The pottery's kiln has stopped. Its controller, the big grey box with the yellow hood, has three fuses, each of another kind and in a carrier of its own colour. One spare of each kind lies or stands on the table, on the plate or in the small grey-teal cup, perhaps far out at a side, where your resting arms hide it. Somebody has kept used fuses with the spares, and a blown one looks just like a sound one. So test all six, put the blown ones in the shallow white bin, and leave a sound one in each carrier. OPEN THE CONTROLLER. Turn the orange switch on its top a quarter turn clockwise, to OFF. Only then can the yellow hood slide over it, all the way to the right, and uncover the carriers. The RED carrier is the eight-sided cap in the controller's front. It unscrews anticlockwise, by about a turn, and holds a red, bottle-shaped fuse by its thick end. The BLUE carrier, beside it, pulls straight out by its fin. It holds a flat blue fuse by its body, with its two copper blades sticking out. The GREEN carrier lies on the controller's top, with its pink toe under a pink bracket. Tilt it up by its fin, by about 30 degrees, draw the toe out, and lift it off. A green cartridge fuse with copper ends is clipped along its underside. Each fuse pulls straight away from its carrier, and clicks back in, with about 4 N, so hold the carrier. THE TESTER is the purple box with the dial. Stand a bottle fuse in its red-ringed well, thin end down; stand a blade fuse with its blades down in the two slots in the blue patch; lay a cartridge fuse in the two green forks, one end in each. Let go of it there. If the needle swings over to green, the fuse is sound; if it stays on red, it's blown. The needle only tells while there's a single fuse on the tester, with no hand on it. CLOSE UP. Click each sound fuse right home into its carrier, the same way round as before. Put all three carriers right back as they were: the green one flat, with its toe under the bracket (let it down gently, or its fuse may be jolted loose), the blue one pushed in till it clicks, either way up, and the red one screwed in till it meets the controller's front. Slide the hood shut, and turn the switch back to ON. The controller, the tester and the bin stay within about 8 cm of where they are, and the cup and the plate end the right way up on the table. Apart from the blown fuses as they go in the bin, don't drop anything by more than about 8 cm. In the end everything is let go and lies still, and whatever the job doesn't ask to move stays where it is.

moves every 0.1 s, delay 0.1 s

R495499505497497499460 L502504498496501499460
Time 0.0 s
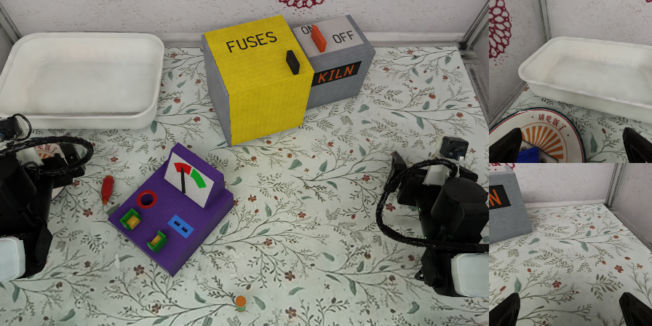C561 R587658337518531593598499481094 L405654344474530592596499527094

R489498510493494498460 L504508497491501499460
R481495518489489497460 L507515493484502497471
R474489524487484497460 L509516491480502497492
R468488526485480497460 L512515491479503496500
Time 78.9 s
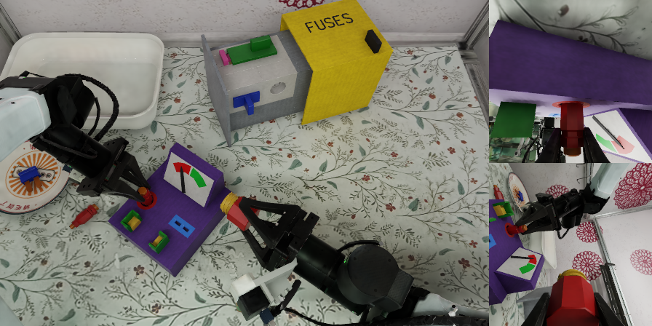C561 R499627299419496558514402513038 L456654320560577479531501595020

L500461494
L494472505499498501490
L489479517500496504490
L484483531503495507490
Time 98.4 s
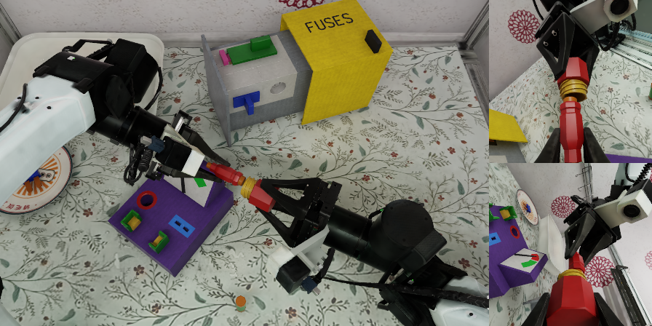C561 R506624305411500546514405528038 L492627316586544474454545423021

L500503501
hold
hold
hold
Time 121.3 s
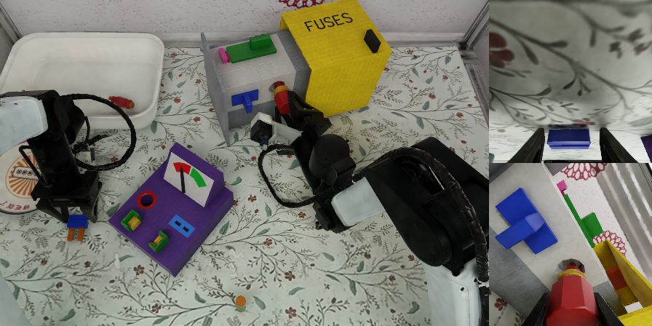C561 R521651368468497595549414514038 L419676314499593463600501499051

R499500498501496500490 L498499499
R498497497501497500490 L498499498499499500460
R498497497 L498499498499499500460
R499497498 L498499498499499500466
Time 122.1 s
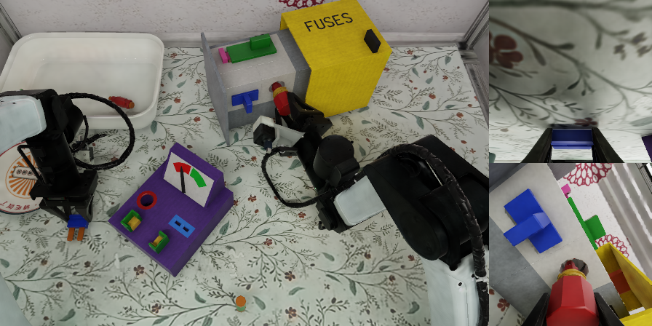C561 R521651368464496593548414515038 L418675314499593463600501500035

R501498498 L511458492500505501490
R500498499 L511460491501505501490
R500498500 L518457493505509501490
R500498500 L523457494507511501490
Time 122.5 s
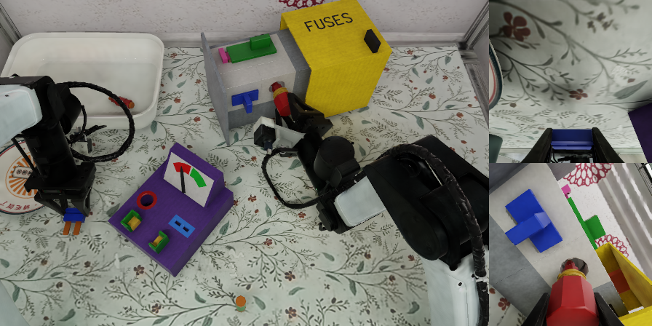C561 R521652367464496593548414515038 L420667314498593464600502497035

R500497500 L525458495508512502490
R500498500 L527456501511512501490
R500498500 L526457505514510500490
R500498500 L524461507514509499490
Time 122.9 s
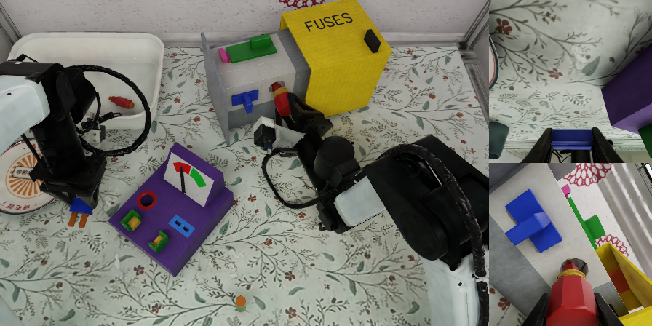C561 R521652367464496593548414515038 L428657315493596474599503485035

R500498500 L524462511517508498490
R500498500 L526462514519507496490
L522468513517505496490
R500498500 L525466518521505494490
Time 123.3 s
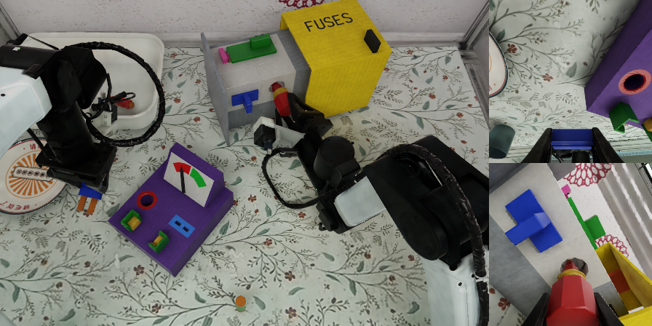C561 R521652367464496593548414515038 L435647318493599488597504477035

L527465522524505493490
L523471519521504493490
L526468521523503491490
L528466522526503489490
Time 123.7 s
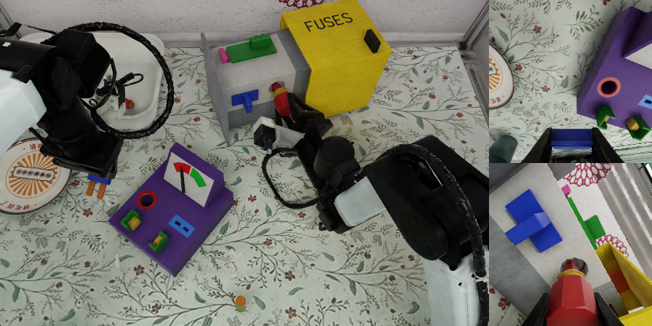C561 R521652367464496593548414515038 L440641322496600504596505473035

L533462522529504487490
L536460520531505486490
L535463516530505485490
L535465515530506485490
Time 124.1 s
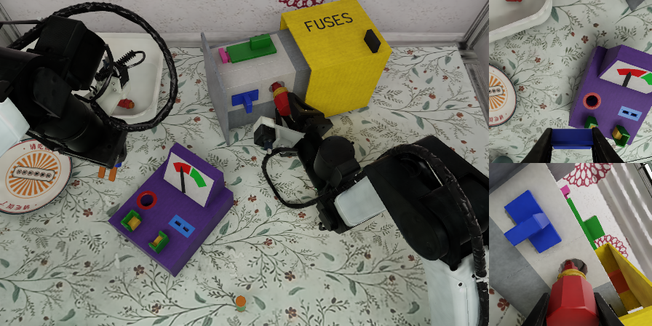C561 R521651367464496593548414515038 L446632326505596526595503469035

L535466513530506484490
L535465512531507484490
L535466508532507483490
L534467506533508482490
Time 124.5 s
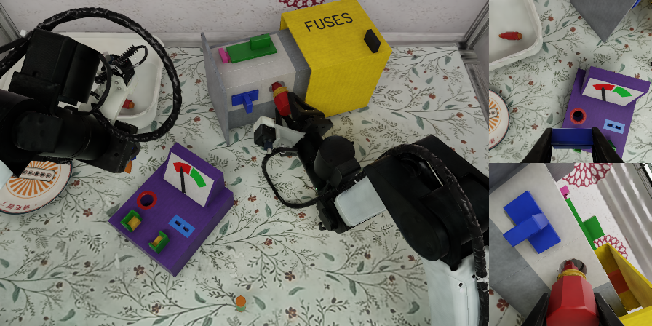C561 R521651367464496593549414515038 L453628326517587546593501464035

L534470502533508482490
L534470500534509481490
L535475496534510481490
L534478493535510480490
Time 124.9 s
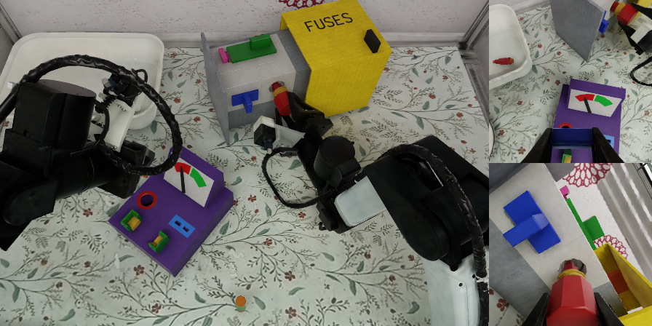C561 R521651367464496593549414515038 L460628322530573562590500457035

L531486490532510481490
L528491488531510482490
L524487491527508483490
L520490491523507486490
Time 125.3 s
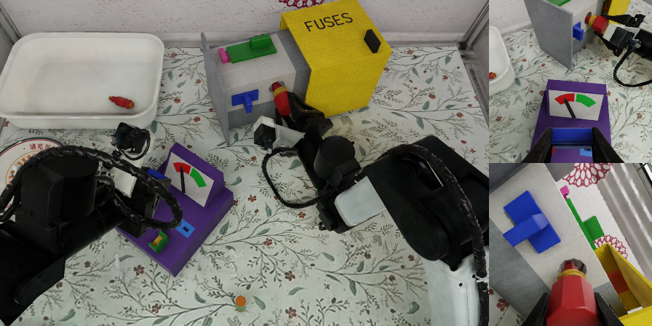C561 R521651367464496593549414515038 L465637315543557570586500448035

L517492492520506487490
L514499489518506489490
L512493493515504490490
L510491495513503492490
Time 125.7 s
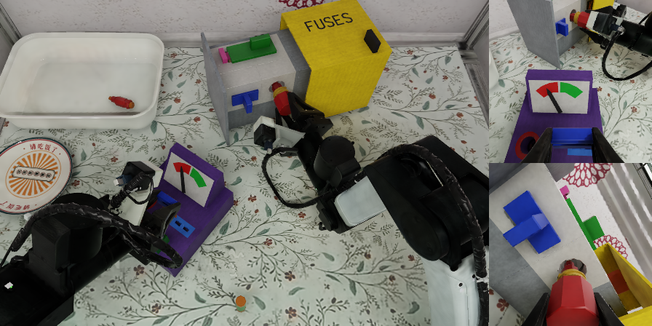C561 R521651367464496593549414515038 L468646309550550571582500443035

L509489497512502492490
L507493496511502493490
L506490498510502493490
L507482502510501493490
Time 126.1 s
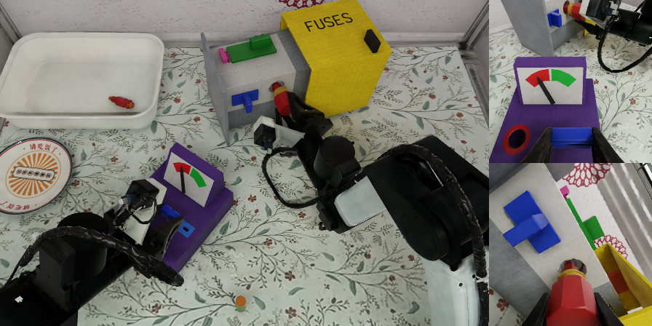C561 R521651367464496593549414515038 L468651306551549571581501441035

L508475504511501492490
L508475504510501492490
L507481504510501492490
L507486503509501492490
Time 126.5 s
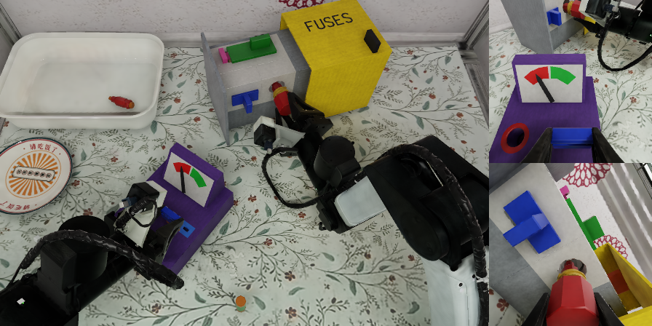C561 R521651367464496593549414515038 L469651306551548571581501441035

L506493503508501493490
L506496503507501494490
L507495503507501494490
L507492503508501494490
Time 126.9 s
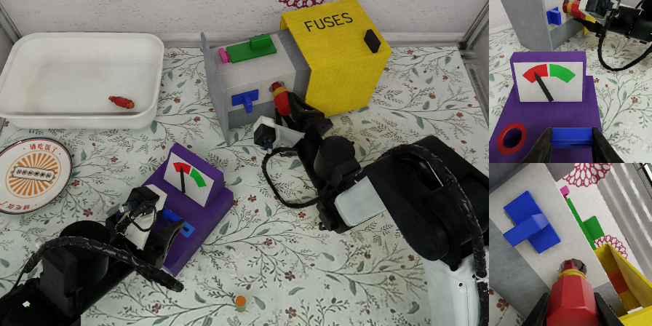C561 R521651367464496593549414515038 L469654306552546572581501441035

L507490504508501494490
L506493504507501495490
L505496503506501495490
L504496501505501496490
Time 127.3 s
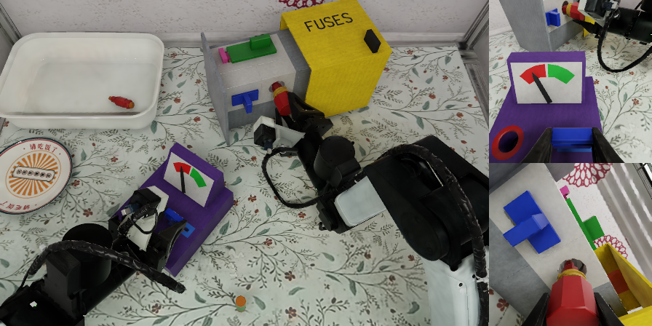C561 R521651367464496593549414515038 L470654307553544573581501441035

L503496500504501496490
L502496499503501497490
L502496499503501497490
L503496499503501497490
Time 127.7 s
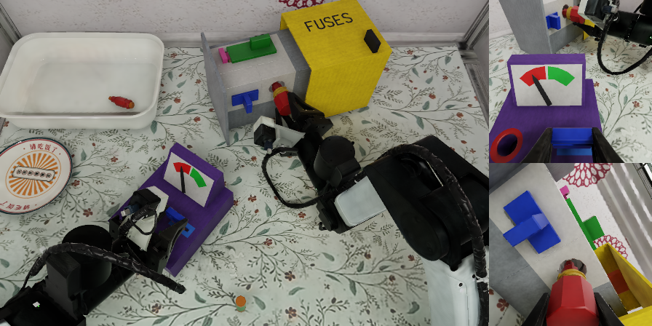C561 R521651367464496593549414515038 L470654307553542573581501441035

L503496499503501497490
L502496500502501498490
L502496500
L502496500
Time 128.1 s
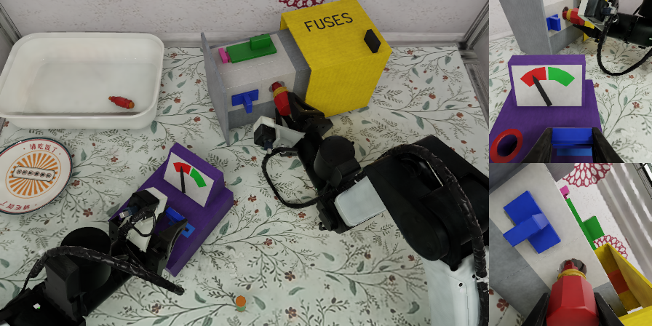C561 R521651367464496593549414515038 L470654307554540574581501441035

L502496500
L502496500
L502496500
L501496501
L501497501
L501497501
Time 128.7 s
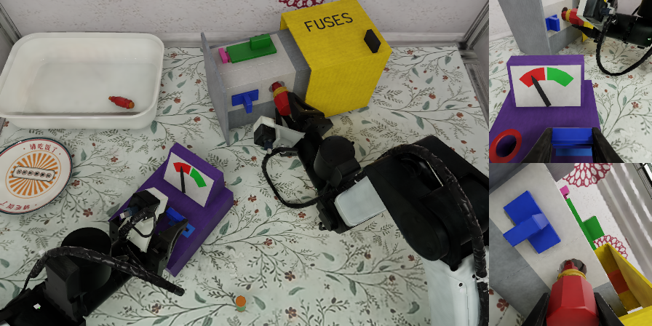C561 R521651367464496593549414515038 L470654307554540574580501441035

L500497501
L500498500
hold
hold
